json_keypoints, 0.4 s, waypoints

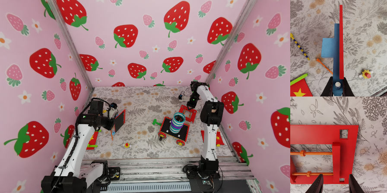R 469 -344 51, -1 -1 -100, 87 -50 0, 40. L 252 257 190, 45 -26 -86, -49 -87 0, 14. Camera -132 66 863, 67 -2 -74, -2 -100 1
{"right": {"points": [469.8, -343.1, 170.7, 442.8, -329.0, 50.8, 495.2, -359.0, 50.7]}, "left": {"points": [199.0, 287.5, 293.4, 244.1, 242.0, 190.5, 260.9, 271.4, 190.4]}}

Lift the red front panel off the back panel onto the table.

{"right": {"points": [468.7, -342.8, 175.4, 442.4, -328.9, 55.3, 495.2, -359.1, 55.6]}, "left": {"points": [198.9, 287.5, 293.3, 247.4, 248.0, 190.4, 257.3, 265.4, 190.3]}}
